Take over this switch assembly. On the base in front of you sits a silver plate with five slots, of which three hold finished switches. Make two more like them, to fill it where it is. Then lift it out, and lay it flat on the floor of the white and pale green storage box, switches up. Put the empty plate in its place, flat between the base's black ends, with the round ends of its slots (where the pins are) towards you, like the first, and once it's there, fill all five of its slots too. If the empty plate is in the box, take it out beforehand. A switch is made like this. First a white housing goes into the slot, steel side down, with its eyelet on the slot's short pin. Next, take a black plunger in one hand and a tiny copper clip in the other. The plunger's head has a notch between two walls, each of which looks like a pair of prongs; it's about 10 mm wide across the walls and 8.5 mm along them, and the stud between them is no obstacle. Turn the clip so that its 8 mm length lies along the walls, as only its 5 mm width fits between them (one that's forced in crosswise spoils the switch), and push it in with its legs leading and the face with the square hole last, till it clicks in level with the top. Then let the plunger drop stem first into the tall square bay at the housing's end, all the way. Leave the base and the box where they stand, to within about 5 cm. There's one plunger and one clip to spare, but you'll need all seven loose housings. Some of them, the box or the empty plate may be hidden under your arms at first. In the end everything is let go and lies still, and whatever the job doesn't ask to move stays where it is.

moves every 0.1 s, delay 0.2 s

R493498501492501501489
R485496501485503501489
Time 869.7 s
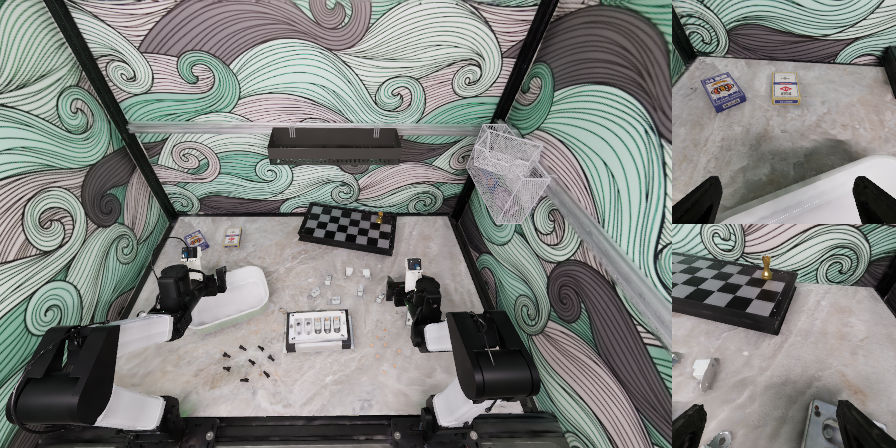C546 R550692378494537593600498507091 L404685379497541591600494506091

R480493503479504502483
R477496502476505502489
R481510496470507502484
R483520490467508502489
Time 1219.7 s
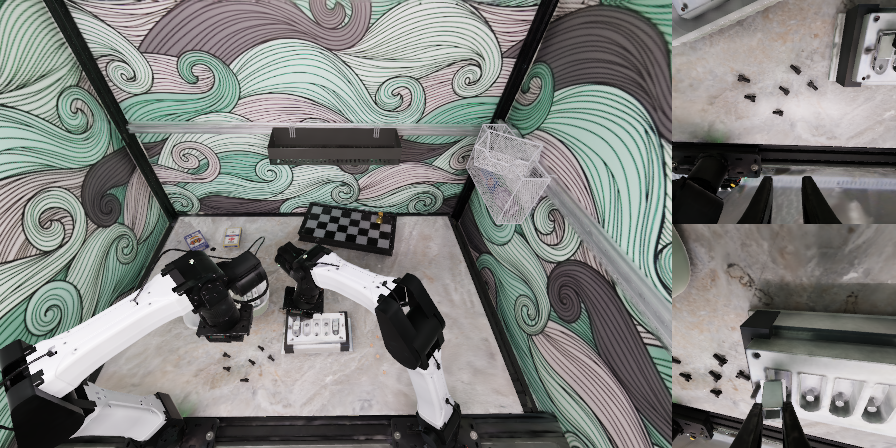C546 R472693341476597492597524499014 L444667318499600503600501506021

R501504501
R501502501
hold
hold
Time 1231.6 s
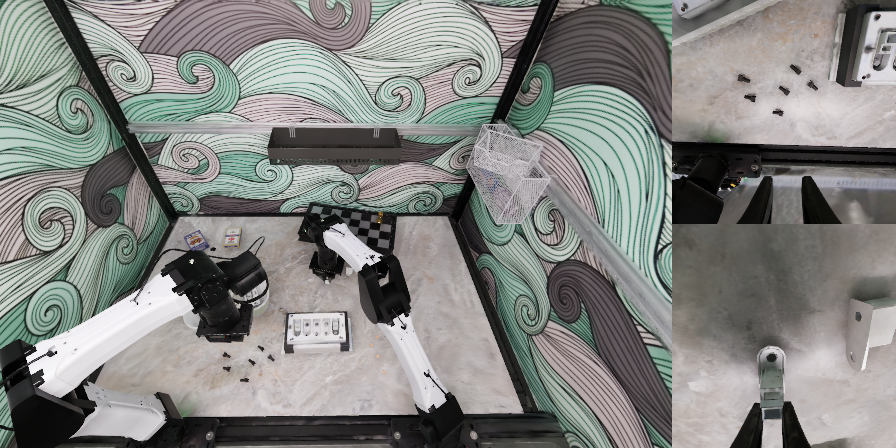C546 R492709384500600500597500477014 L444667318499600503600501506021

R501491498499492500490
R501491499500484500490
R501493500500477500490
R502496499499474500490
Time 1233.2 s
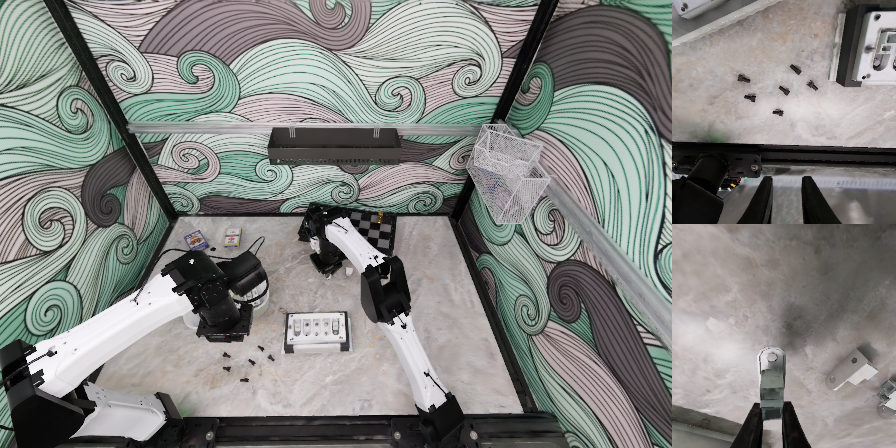C546 R493702384500600501583500555014 L444667318499600503600501506021

R502503500499469499490
R502503500499469499490
R503504500499470499490
R503503501500470499490
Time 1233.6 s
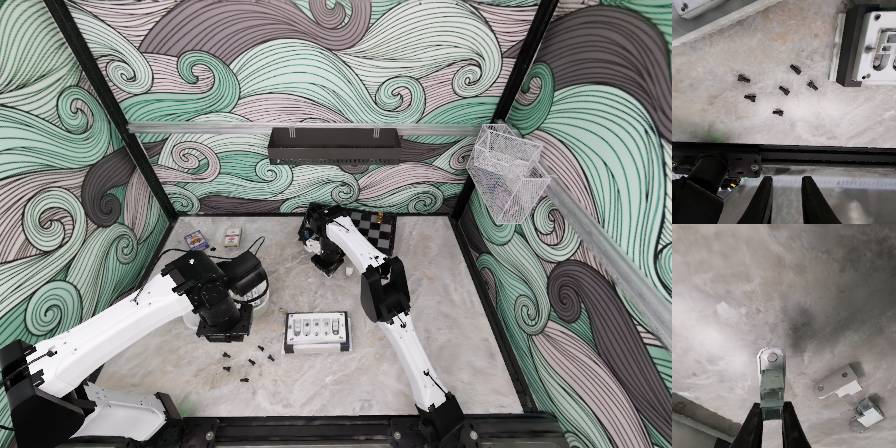C546 R493702384500600501565499576014 L444667318499600503600501506021

R503505502500470499490
R503506502500470499490
R503507502500470499490
R503509502500469499490
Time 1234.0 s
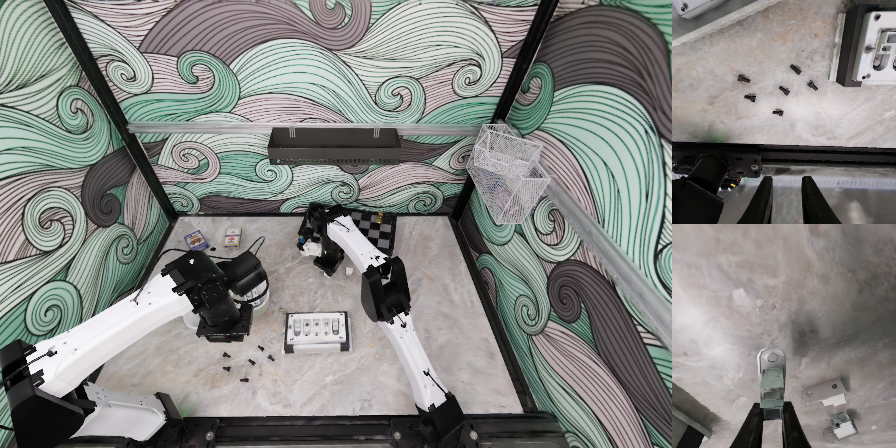C546 R494702384500600501543499590014 L444667318499600503600501506021

R502510501500469499490
R502511501500469499490
R502510500500470499490
R502509500500470499490
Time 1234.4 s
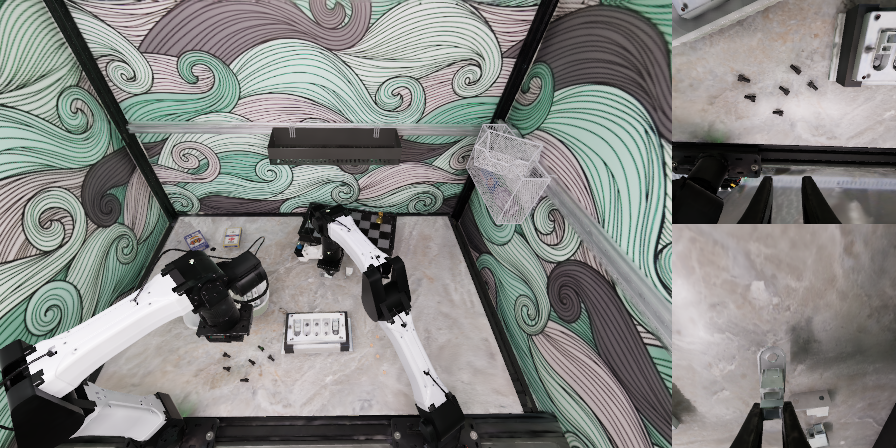C546 R495703384500600501516499599014 L444667318499600503600501506021

R502508500500470499490
R502506500500470499490
R502506499500470499490
R502507498500470499490
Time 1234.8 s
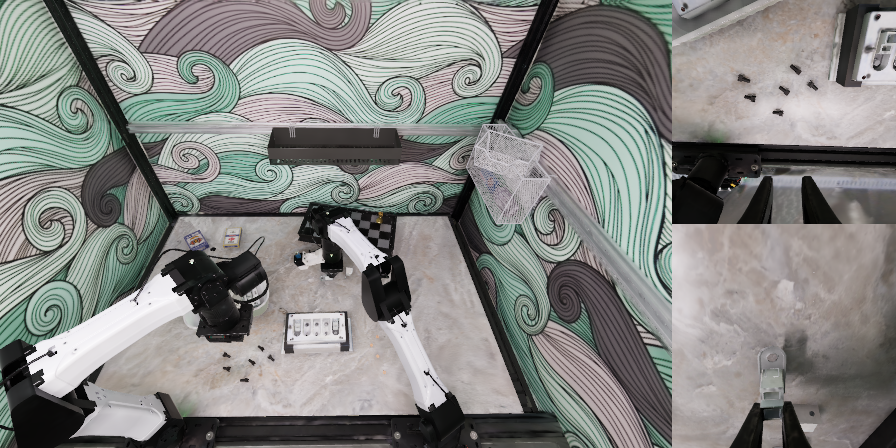C546 R495705384500600501489499599014 L444667318499600503600501506021

R503507498500470499490
R502504499501470499490
R501501501502470500490
R501500501502469500490
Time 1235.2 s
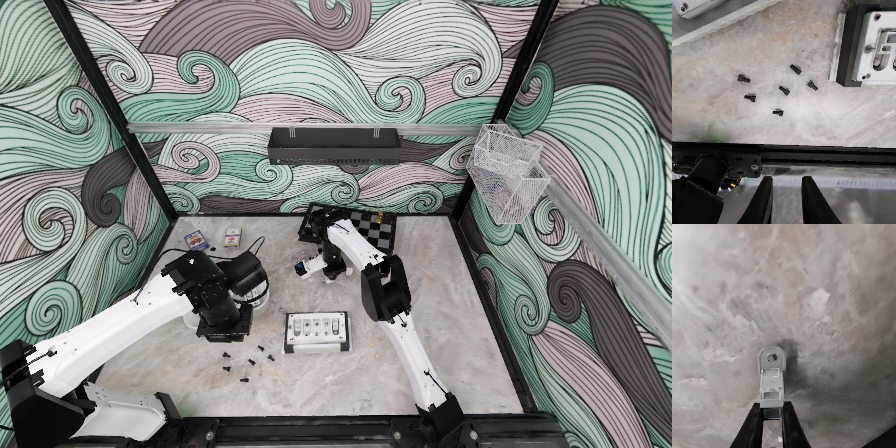C546 R496708384500600499463501593014 L444667318499600503600501506021

R501498501502469500490
R501497501502469500490
R501496501502478500490
R501496500501485500490
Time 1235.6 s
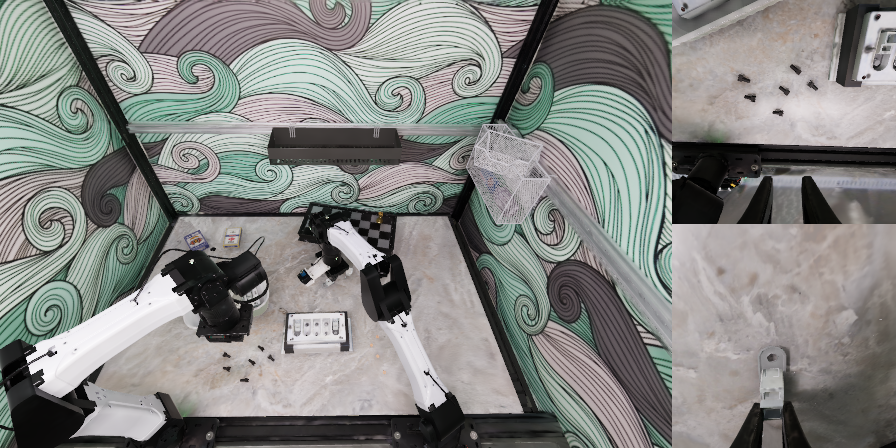C546 R496710384500600499437500578014 L444667318499600503600501506021

R502495499501492500490
R502494499501495500490
R502494499501497500490
R501494499
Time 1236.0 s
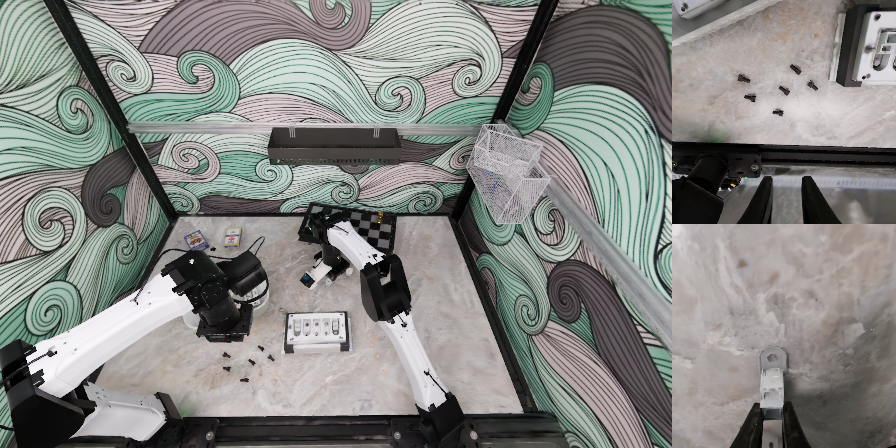C546 R496710384500600500432500573014 L444667318499600503600501506021

R501493499
R501494500
R501494500
R500496501
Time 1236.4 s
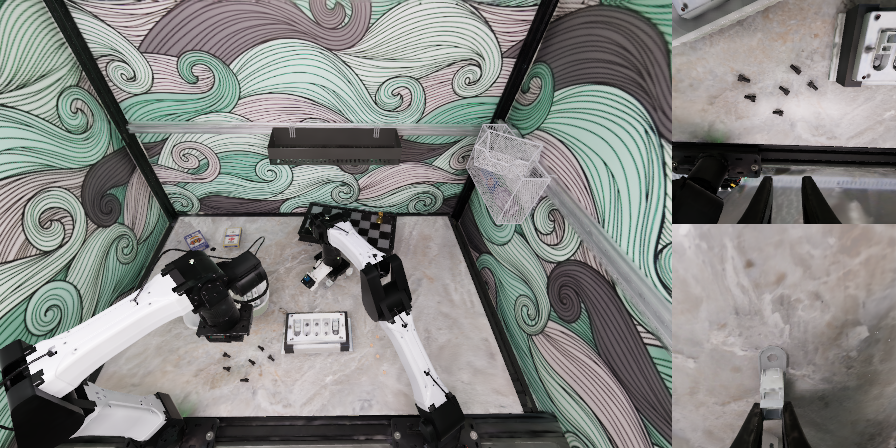C546 R497709384500600500430500571014 L444667318499600503600501506021

R500499500
hold
hold
R500503501
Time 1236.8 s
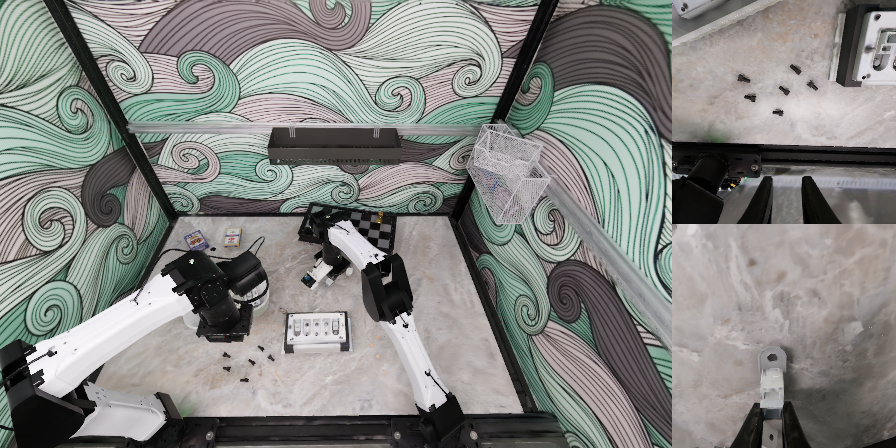C546 R497708384499600501430499571014 L444667318499600503600501506021

R499505502
R500506501
R500508500
R500508500
R500506499
R500503501500500500514
R500503500500500500513
R500502500500500500511
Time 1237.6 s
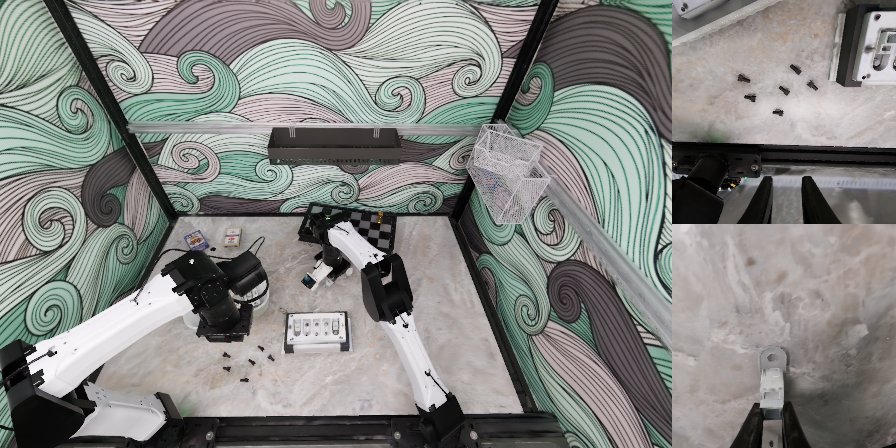C546 R497710384499600501430499571014 L444667318499600503600501506021

R500502499
hold
hold
R501495498499500499500
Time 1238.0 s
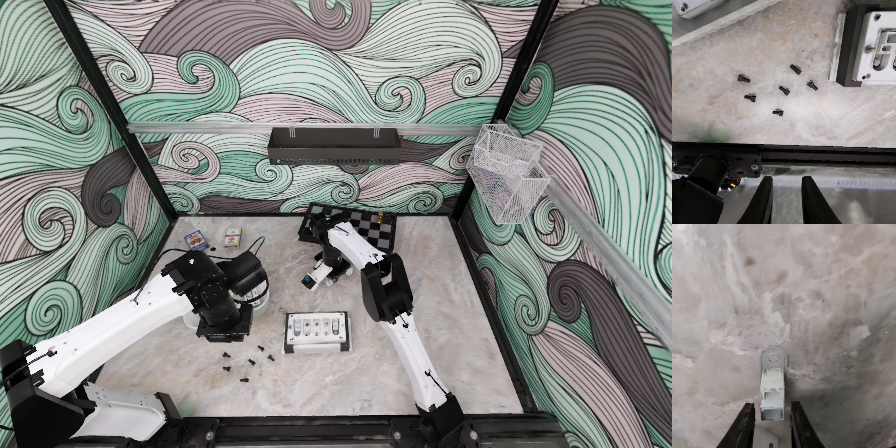C546 R497710384500600500430499571025 L444667318499600503600501506021

R502491497
R501487498
R500485499
R499486500500507500500
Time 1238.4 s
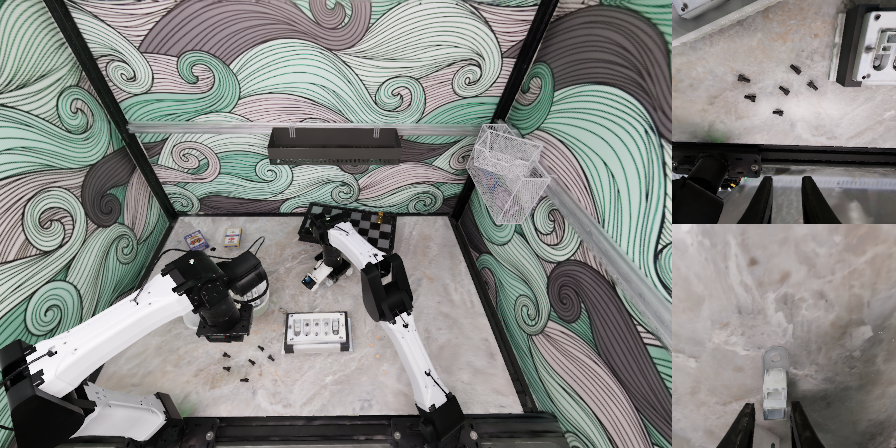C546 R497709384500600500430500571025 L444667318499600503600501506021

R500492498499515500500
R502497496497522499500
R501496496497525499500
R501496498498527500500
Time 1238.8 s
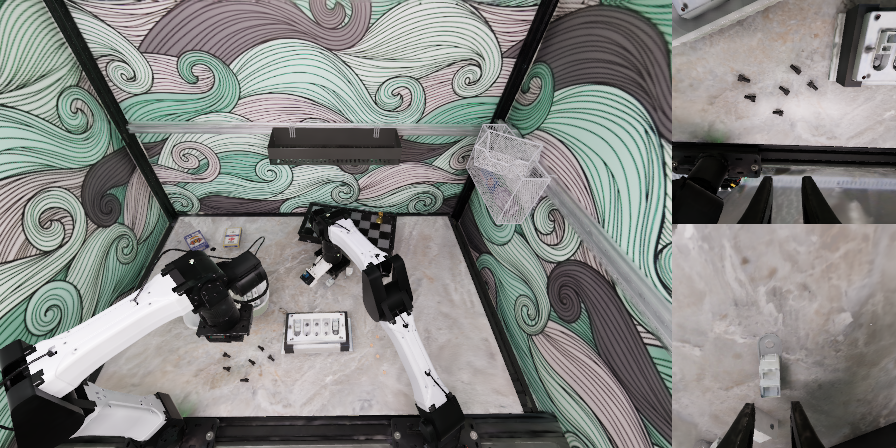C546 R497706384500600501436499577025 L444667318499600503600501506021

R501501497497528499500
R502503496496529499500
R501502497497529499500
R501505497497529499500
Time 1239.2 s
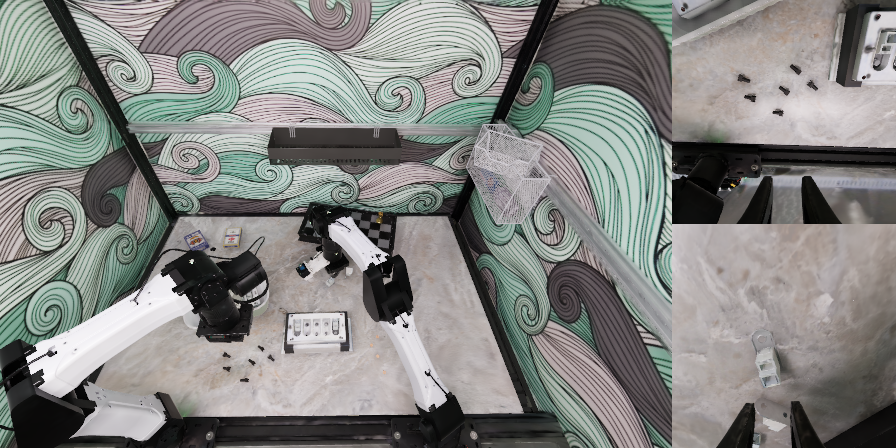C546 R496702384499600502457498590025 L444667318499600503600501506021

R501507496496529499500
R501507497497529499500
R500506499497529500500
R499506500498529500500
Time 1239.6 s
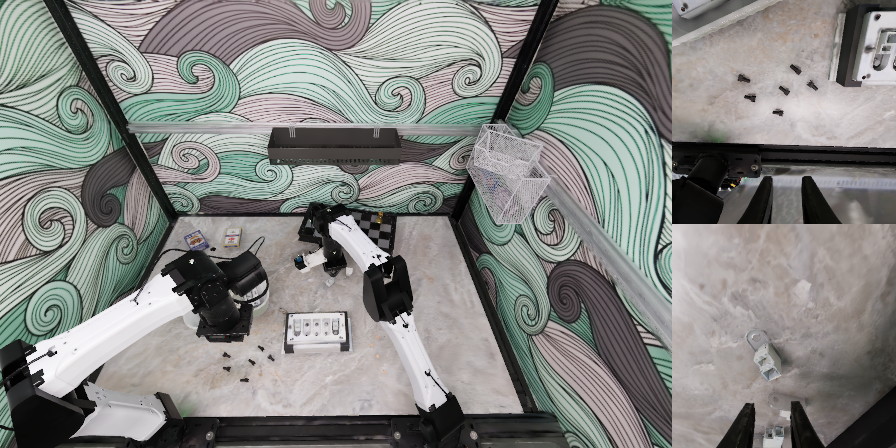C546 R496701384500600502482498598025 L444667318499600503600501506021

R499506501498529500500
R499510500498529500500
R499512499497529500500
R500515498497529500500
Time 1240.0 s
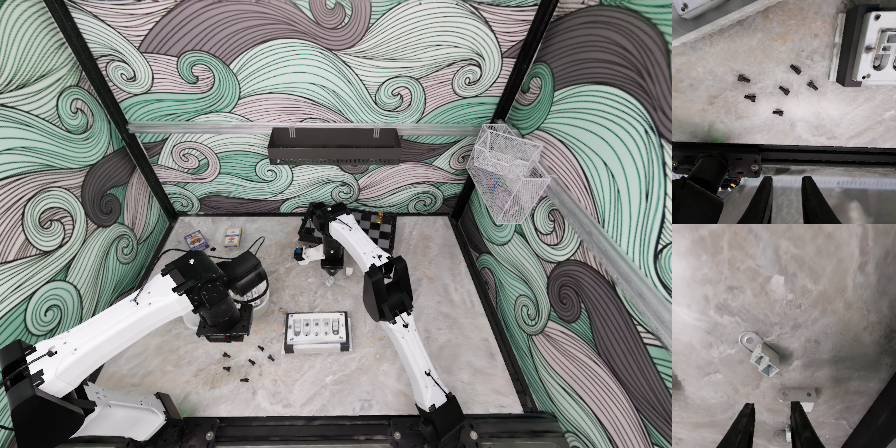C546 R496699385499600503508497600025 L444667318499600503600501506021

R500516498497529500500
R500516498497529500500
R498511501499529501500
R498510502500529501500
